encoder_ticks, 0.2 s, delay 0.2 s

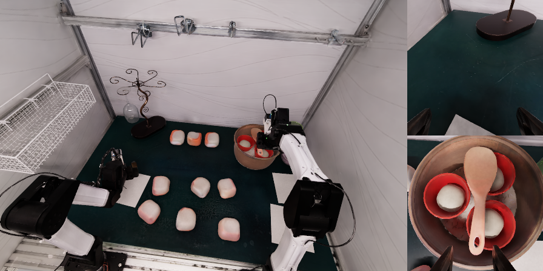R joints 1 107 99 -49 -3 -1, 482 -290 190, 55 5 -84, 6 -100 -2, 42. L joints -2 90 21 43 -19 -8, 374 344 63, 86 28 -43, 31 -95 -1, 94. Camera -91 -58 804, 69 4 -72, 10 -99 4
2059,3267,3179,1490,2013,2037,42,2024,3074,2284,2534,1834,1954,94

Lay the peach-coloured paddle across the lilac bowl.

2057,3345,3304,1393,2027,2027,42,2024,3074,2284,2534,1834,1954,94
